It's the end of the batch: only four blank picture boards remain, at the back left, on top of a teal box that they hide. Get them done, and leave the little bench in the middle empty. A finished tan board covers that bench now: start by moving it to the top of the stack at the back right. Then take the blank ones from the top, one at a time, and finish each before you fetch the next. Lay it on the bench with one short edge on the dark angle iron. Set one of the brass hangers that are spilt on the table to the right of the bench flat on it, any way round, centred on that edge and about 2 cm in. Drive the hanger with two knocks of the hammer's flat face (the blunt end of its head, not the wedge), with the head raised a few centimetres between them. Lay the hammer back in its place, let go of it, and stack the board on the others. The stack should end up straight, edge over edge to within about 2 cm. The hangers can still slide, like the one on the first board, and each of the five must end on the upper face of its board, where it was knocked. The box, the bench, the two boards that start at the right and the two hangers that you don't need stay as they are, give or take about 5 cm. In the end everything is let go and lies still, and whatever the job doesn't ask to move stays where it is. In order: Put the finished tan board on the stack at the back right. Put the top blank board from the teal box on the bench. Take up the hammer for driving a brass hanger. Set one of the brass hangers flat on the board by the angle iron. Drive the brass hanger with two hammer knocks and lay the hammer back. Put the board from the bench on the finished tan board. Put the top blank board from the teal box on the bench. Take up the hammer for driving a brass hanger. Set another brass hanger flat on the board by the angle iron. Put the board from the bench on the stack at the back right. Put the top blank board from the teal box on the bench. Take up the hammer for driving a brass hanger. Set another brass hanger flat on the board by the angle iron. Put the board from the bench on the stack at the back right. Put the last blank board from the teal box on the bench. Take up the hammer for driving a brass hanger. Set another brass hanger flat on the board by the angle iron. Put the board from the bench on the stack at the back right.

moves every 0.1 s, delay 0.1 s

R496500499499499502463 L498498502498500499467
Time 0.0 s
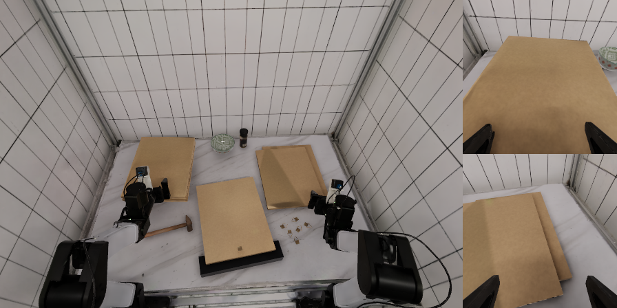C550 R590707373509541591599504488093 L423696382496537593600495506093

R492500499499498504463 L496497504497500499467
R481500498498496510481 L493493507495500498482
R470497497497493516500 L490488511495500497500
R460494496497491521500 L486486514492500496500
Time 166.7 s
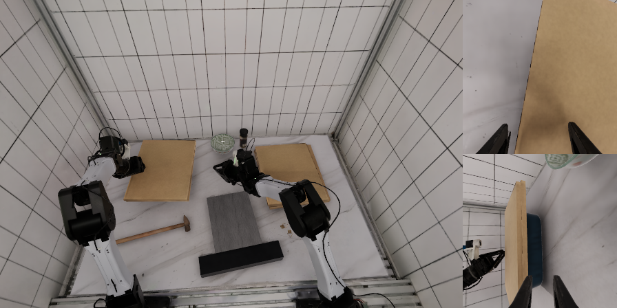C550 R480710406423537552541591496024 L398708405510584553596478516059

R454479506508496529500
R463475502509495524500
R469475499509495521500
R469477501509495517500
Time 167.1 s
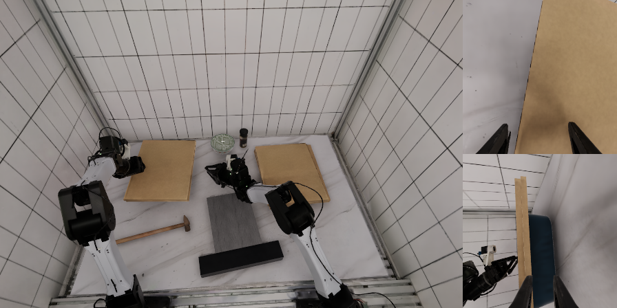C550 R471713409418520554521598495024 L398708405510584553596478516059

R468484500507495512500
R471488496506494509500
R472488495505493507500
R474490494505493506500
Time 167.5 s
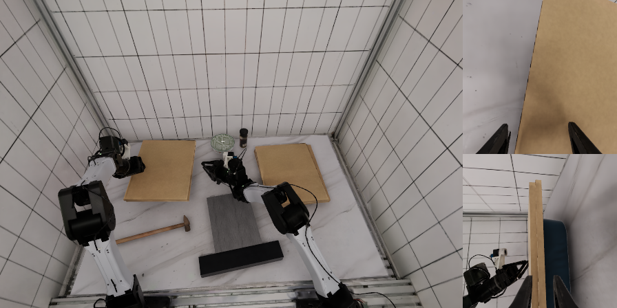C550 R467710412418512555513599498024 L398708405510584553596478516059

R474493495504494505500
R474498494503494504500
R474501493502493503500
R474503492502493503500
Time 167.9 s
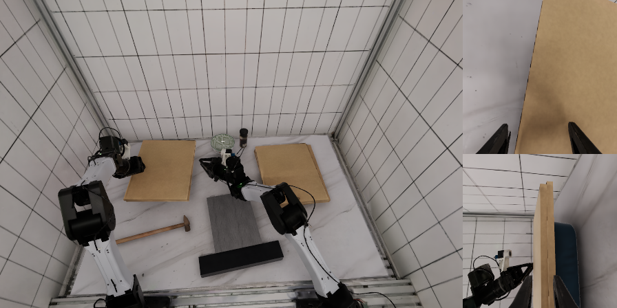C550 R465708414417509556511599500024 L398708405510584553596478516059

R477503491502493503500
R479502490502493503500
R480502489502494503500
R481500488503494503500
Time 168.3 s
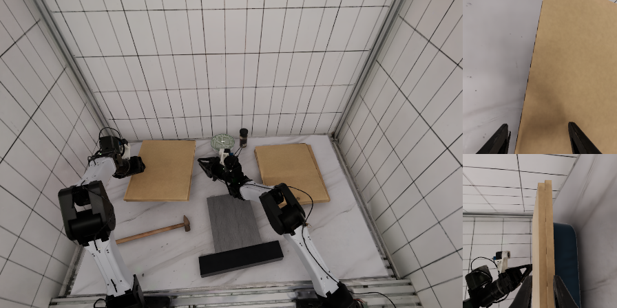C550 R463708415417510556512599499024 L398708405510584553596478516059

R481499488503493504500
R481499488503493504500
R483498489503494504500
R488496491503495503500
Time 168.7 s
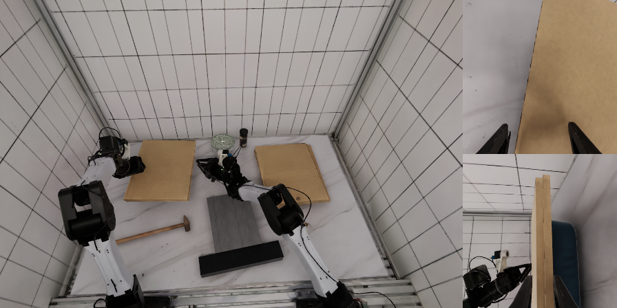C550 R460710414416509554511599499024 L398708405510584553596478516059

R494493495503497503500
R499491500503498502500
R502494502
R503498502
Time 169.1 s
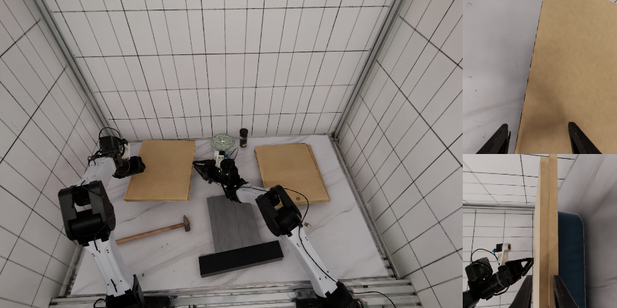C550 R458708412414505551508600503024 L398708405510584553596478516059

R503502502
R502503501
R501503501
R501503500
R501503500
R501503500
R501503500
R500503500
R500503500
R500503500
R501503500
R500502500
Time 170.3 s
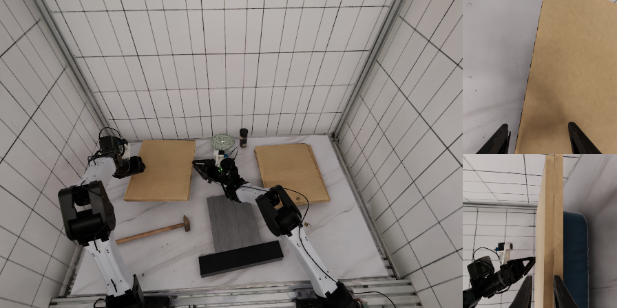C550 R458708412414505550508600503024 L398708405510584553596478516059

R501502500
hold
hold
hold
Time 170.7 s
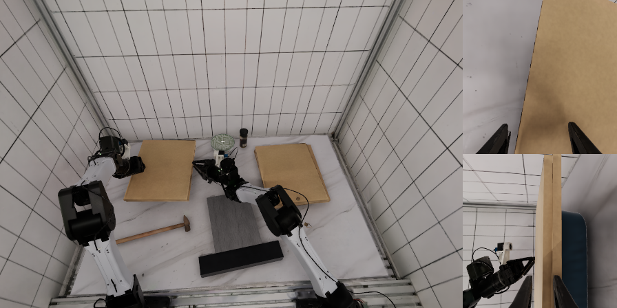C550 R458708412414506550508600503024 L398708405510584553596478516059

R500502500
R500504500
R500503500
R500503500
R500503500
R500503500
R500503500
R500503500 L501500500
R500502500 L503500500499501500500
L505500500
L507500501500502500500
L509500501
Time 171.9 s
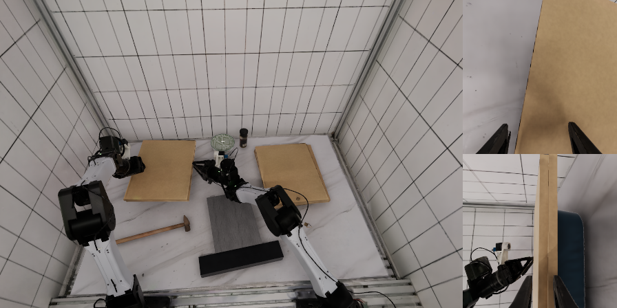C550 R458709412414506550508600502024 L398708405511584553596478516060

L510500501500503500500
L511500501
L512500502500503500500
L514500502500504500500
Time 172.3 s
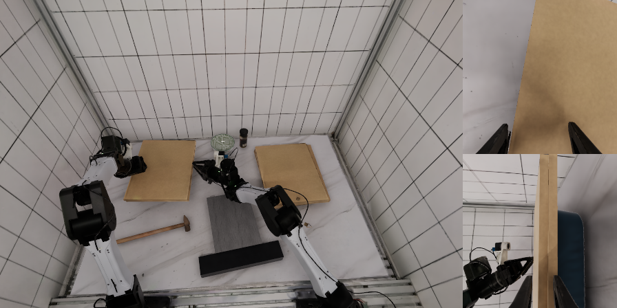C550 R458709412414506550508600502024 L400708405511584553596478515060

L517500502500504499500
L522500503500505499500
L525500503500506499500
L527500503500507499500
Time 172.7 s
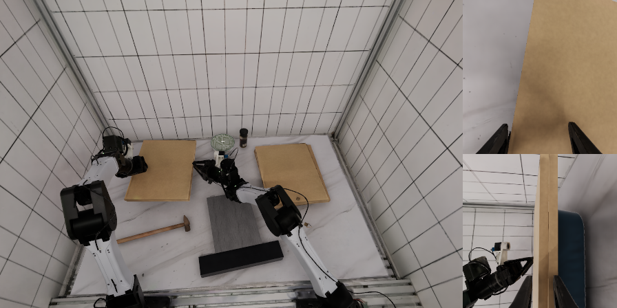C550 R458709412414506551508600502024 L401708405510585552597479514060

L526500503500506498500
L526499502500507498500
R498499498 L526499502500507497500
R497499497 L527499502500507497500
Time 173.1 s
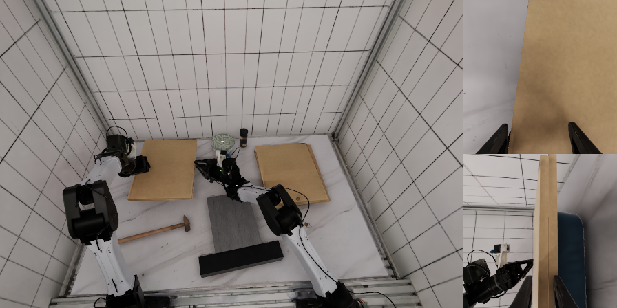C550 R460709413415506552508600502024 L403708406510585552597480513060

R496499497 L527499502500507497500
R496499497 L528499502500507497500
R497499497 L528499502500507496500
R497499497 L524499501500506496500
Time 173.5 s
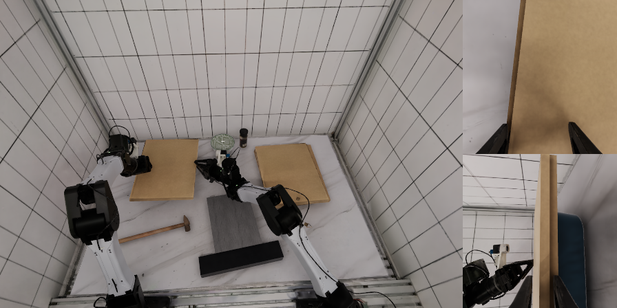C550 R460709413415506552508600502024 L405708406510585552597481512060

R497500497 L522499501500506496500
R497500497 L522499501500506496500
R497500497 L521499501500506496500
R497500497 L521499501500506496500
R497500497 L521499501500506496500
R497500498 L520499501500505496500
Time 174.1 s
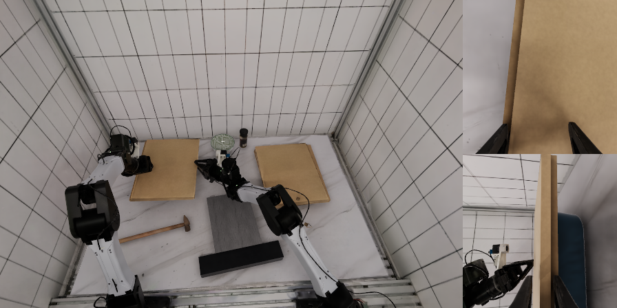C550 R460709413415506552508600502024 L407708406512585552598481510060

R497500498 L515499500500504497500
R497500498 L507499500500502498500
R498500498
R498500498 L497500500
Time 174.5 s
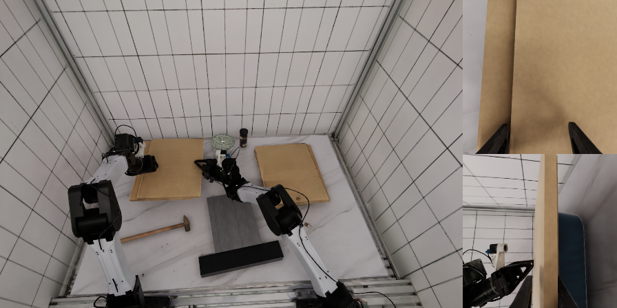C550 R460709413415506552508600502024 L411708407516584551597478506060

R498500498 L497500500
R498500498 L497500500
R498500498 L497501500
R498500498 L497501500
R499500498 L497501500
R498500498 L497501500
R498500498 L497501500
L497501500
R499500499499500500476 L492491497
R499500499499500500476 L487482493
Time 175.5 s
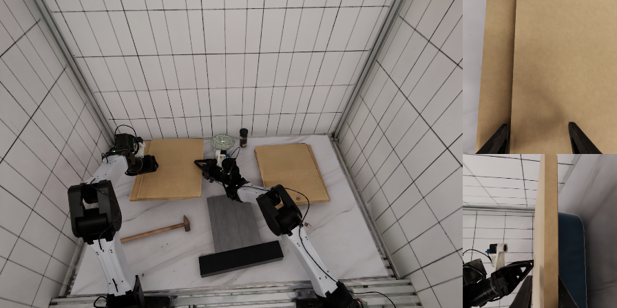C550 R460709413415506552508600502018 L411708406517584551597477506060

R500497500501500500489 L479478483499501501474
R502501501501500498489 L472476474500503502474
R503502503501501498490 L473475470500504502485
R504502503 L469481465500504504500
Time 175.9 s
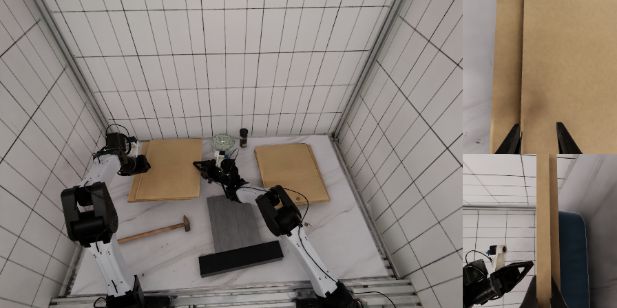C550 R458708412414505551506600501011 L407702403519584551597475505035

R505502504 L466493460497504505500
R505502504 L465502456495504505500
R504502504 L472506464494504505500
R504489503504501500490 L474504464495505505500
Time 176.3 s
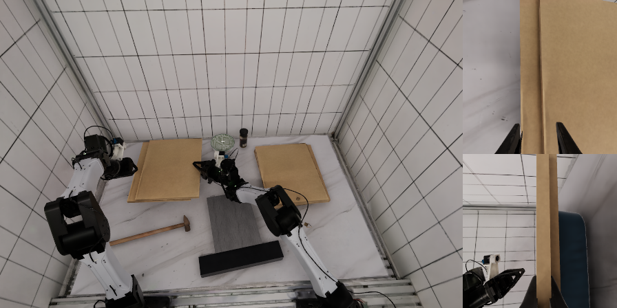C550 R458708412414505551506600501011 L397696393520583552597476501035

R504477504506500502490 L474501462495506505500
R504465504508500504490 L472500457495506505500
R506450503510500507490 L472500456495507505500
R507436502511499509490 L479503458494508506500
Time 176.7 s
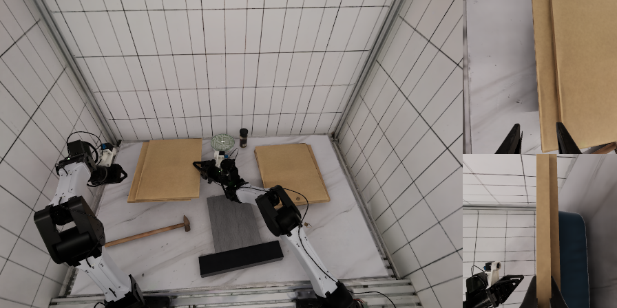C550 R458708412414505551506600501011 L390694384521584550597478497035

R509423501513499511490 L486506460494510505500
R509425501513499511490 L493508470494508504500
R513416499513498513490 L497510468493511505500
R513418501512499513490 L499510475494508505500
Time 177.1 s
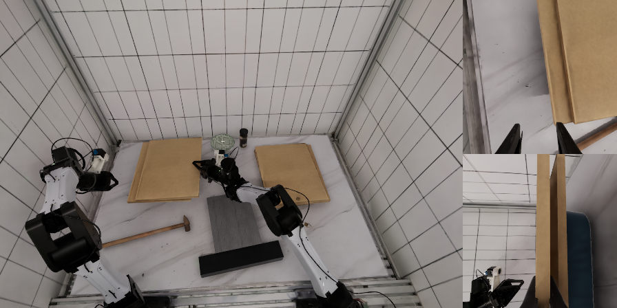C550 R458706411414505550506600502010 L386693376522586546597480489035

R512419501512499514490 L499509479494506504500
R510421503512499514490 L497507485495502503500
R510421504512500515490 L496507488496501503500
R510421504512501515490 L495506489496500503500
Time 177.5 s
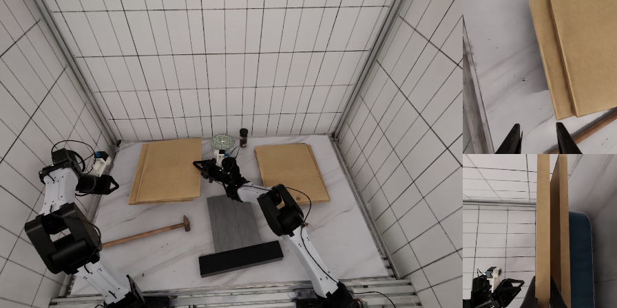C550 R459706410413505548507600502010 L387694373524587543597482483035

R510421504512501515490 L494506490496499503500
R508422503512500515490 L494506490496499502500
R506424503512501515490 L495505492497498502500
R506428504512502515490 L497504495
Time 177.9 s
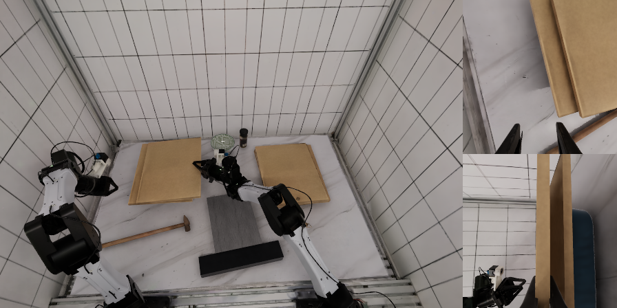C550 R459704409412505546507600502010 L386694372523588542597482483035

R510421503513502516490 L501503488497505503500
R519436497510501513490 L511505485496513505500
R527455490508500509490 L521509481494519506500
R534479483505499505490 L528512481493521506500
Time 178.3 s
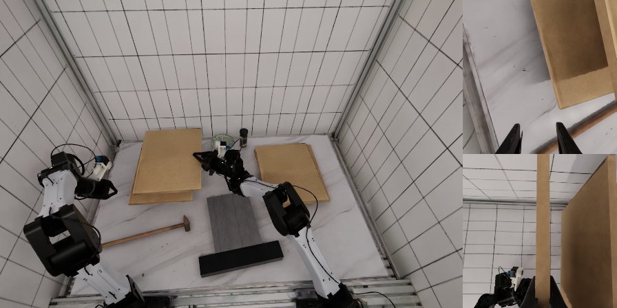C550 R462689410412498547500600505010 L387696368522590537597485479035

R536499480503498502490 L532513485493522505500
R531510481502498501490 L529511488494520504500
R530513480502497500490 L526510490495518504500
R530510478503497500490 L525510489495517504500
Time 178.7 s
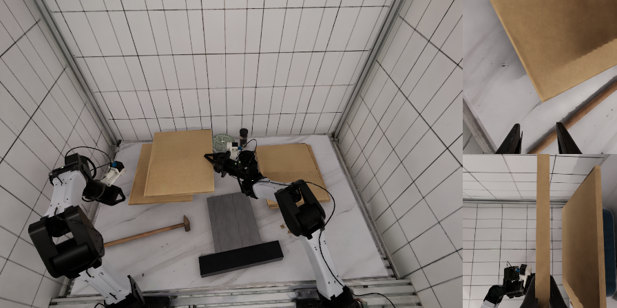C550 R474689404411500546501600501010 L395699364524593527591488461035

R532505476505496500490 L527510489495518505500
R522494482508497502490 L520507492496513503500
R522491482509497502490 L520507492496513503500
R524494480509497502490 L520508491496513504500
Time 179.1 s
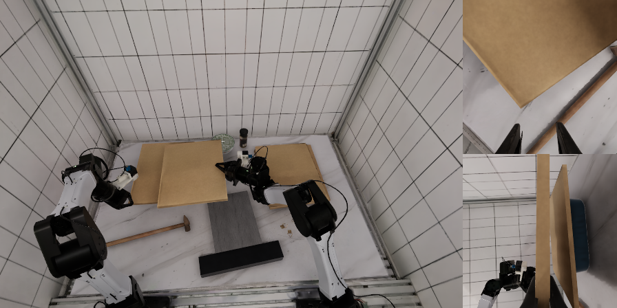C550 R485693398410505544504600495010 L402702361523595519584490446035

R530501474507496500490 L525510489494516504500
R522504481507496500490 L521508491495513503500
R523506483506496499490 L519508491495513503500
R525508481505496499490 L520510489495513503500
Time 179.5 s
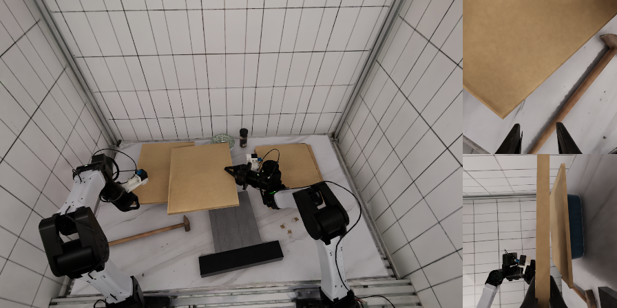C550 R494693393409505542504600496010 L408704359522597513577491436035

R531512474504496498490 L525511488494516504500
R523510480504496499490 L520508490495512502500
R523509480505496499490 L519507491495512503500
R524510479504495499490 L520508489495513503500
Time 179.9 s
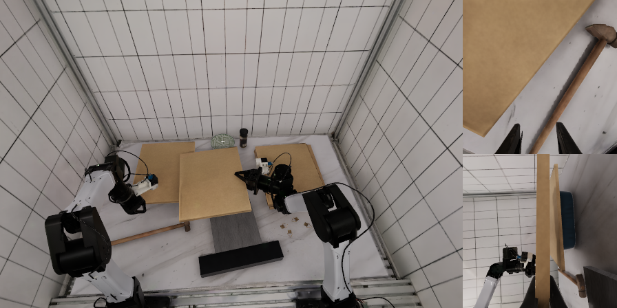C550 R504694387409507541505600495010 L414706357520598506567491427035

R531513472503495498490 L525510487493516504500
R522512478503495498490 L520508488494512503500
R520513476503495497490 L520509488494513503500
R519514473503495496490 L521512486493514504500
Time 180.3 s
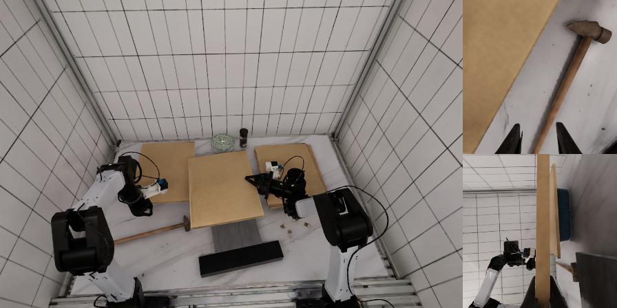C550 R514694382408507539506600497010 L420708355516599501557491418035

R519518469501495495490 L524512486493515504500
R512519466500495494490 L525512486492515504500
R507522470499496493490 L520512487492513504500
R503526472497498492490 L517513487492512504500
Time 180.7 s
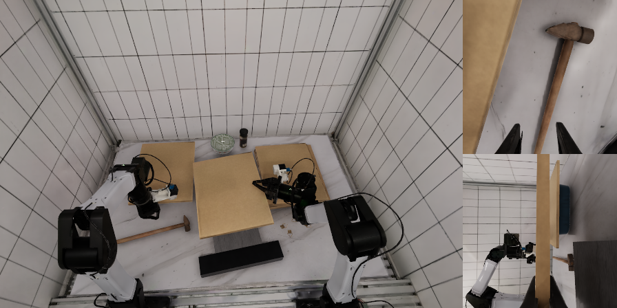C550 R520691373408507538509599504010 L428709352511599496543491410035

R501529476495498492490 L515514487491510503500
R501531480493498493490 L512514487491508503500
R500532486492499494490 L508513489492506502500
R500532488492499494490 L508512490492505502500
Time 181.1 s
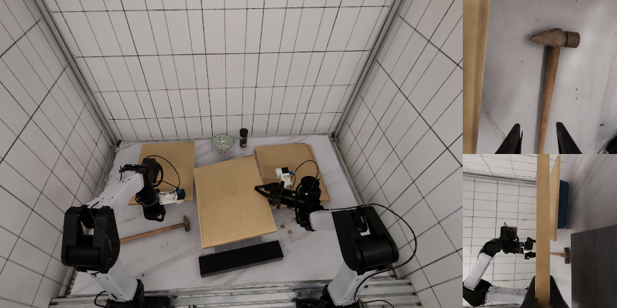C550 R521690367408510537514599507010 L432711351508599492535490407035

R499532488492500494490 L508512490492505502500
R500531487492500494490 L510512489492506502500
R500530486493500494490 L510512489492506502500
R500530487493500495490 L509511489492506502500
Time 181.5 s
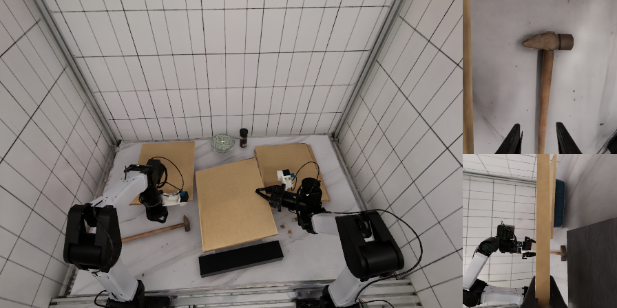C550 R522691365409514539518598507010 L434712350507599491531489405035

R499530489493500496490 L506511490493504502500
R498529492492499496490 L504510491493502502500
R497528494492499497490 L503509492493501502500
R497526494493499497490 L502509492494501501500
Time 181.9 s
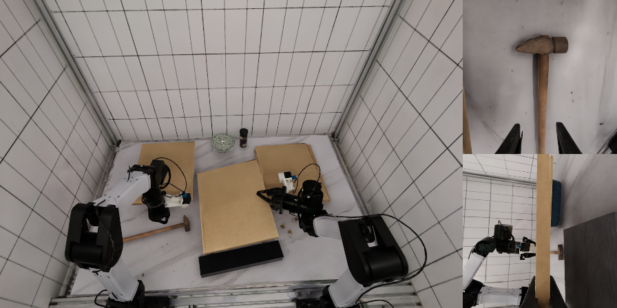C550 R523692364410515540519598506010 L435712350505599490528489405035

R496525494493498498490 L503509492494501501500
R496525494493498498490 L503509492494501501500
R496524494493498498490 L502508493494501501500
R497522495494498499490 L501505495496500501500
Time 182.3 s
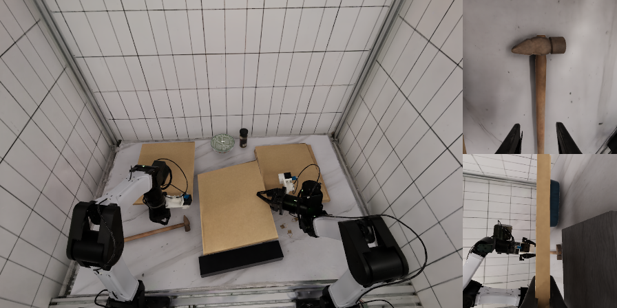C550 R522693363410517540521598505010 L436714348504599486527485405035

R499518497495499499490 L500501497
R500510499497499500490
hold
R499497501
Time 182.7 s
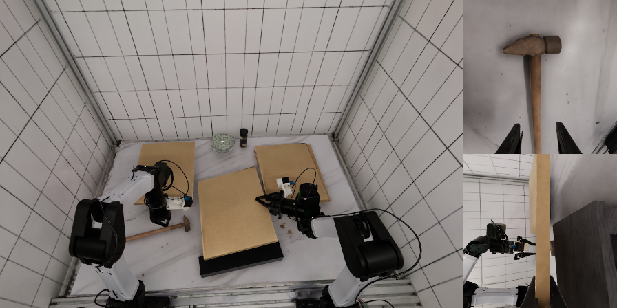C550 R522699362410521538522598499010 L436715348504599484527483405035

R499496501
R499496501
R499496501
R499496501
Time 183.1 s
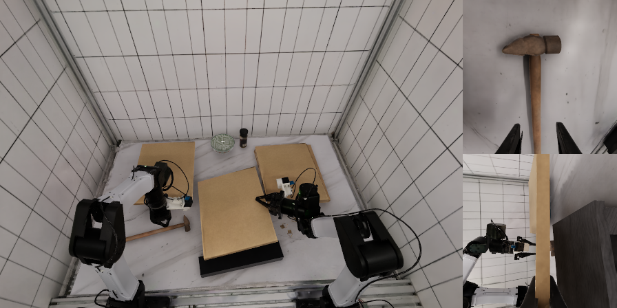C550 R522699362410521538522598499010 L436715348504599484528483405035

R499496501
R500497501
R500497500
R499497500
R500498500
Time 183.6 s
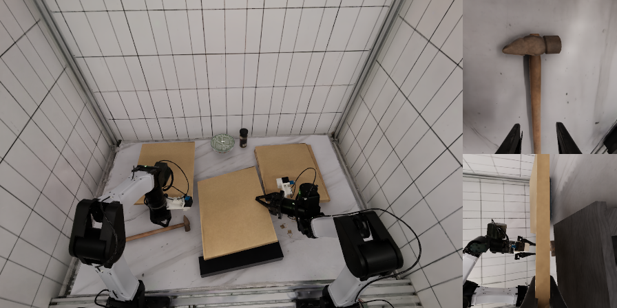C550 R522699362410520538522598500010 L436715348504599484528483405035

R500498501
hold
hold
hold
